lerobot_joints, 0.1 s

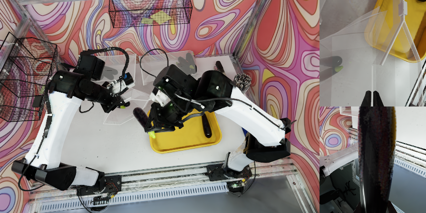R joints 62 92 121 -84 -24 64, 100 33 362, -13 66 -74, 4 -75 -67, 26. L joints -22 84 102 -86 20 39, 254 142 295, 20 -44 -87, -90 -44 1, 1. Camera -114 14 865, 50 -3 -86, -10 -99 -3
{"right_j1.pos": 62.4, "right_j2.pos": 92.2, "right_j3.pos": 121.2, "right_j4.pos": -84.1, "right_j5.pos": -24.2, "right_j6.pos": 64.4, "right_grip.pos": 29, "left_j1.pos": -22.3, "left_j2.pos": 83.8, "left_j3.pos": 102.5, "left_j4.pos": -86.1, "left_j5.pos": 19.5, "left_j6.pos": 38.6, "left_grip.pos": 1}

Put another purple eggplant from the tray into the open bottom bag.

{"right_j1.pos": 61.5, "right_j2.pos": 94.7, "right_j3.pos": 120.9, "right_j4.pos": -75.0, "right_j5.pos": -24.9, "right_j6.pos": 72.6, "right_grip.pos": 11, "left_j1.pos": -22.3, "left_j2.pos": 83.8, "left_j3.pos": 102.5, "left_j4.pos": -86.1, "left_j5.pos": 19.5, "left_j6.pos": 38.6, "left_grip.pos": 0}
